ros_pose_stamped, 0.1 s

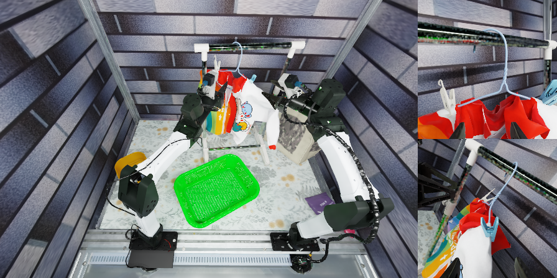R 427 -144 503, 67 74 2, 63 -58 52, 53. L 472 34 492, 81 -49 32, -50 -86 -6, 43. Camera -107 84 865, 62 -1 -78, 0 -100 2
right_pose: {position: {x: 0.4266, y: -0.1438, z: 0.5035}, orientation: {x: -0.540, y: -0.445, z: -0.707, w: 0.102}}
right_gripper: {position: 0.0531}
left_pose: {position: {x: 0.4724, y: 0.0340, z: 0.4924}, orientation: {x: 0.558, y: -0.176, z: 0.788, w: 0.193}}
left_gripper: {position: 0.0434}

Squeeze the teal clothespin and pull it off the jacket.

right_pose: {position: {x: 0.4257, y: -0.1409, z: 0.5074}, orientation: {x: -0.535, y: -0.450, z: -0.708, w: 0.103}}
right_gripper: {position: 0.0518}
left_pose: {position: {x: 0.4706, y: 0.0288, z: 0.4973}, orientation: {x: 0.552, y: -0.184, z: 0.790, w: 0.195}}
left_gripper: {position: 0.0426}
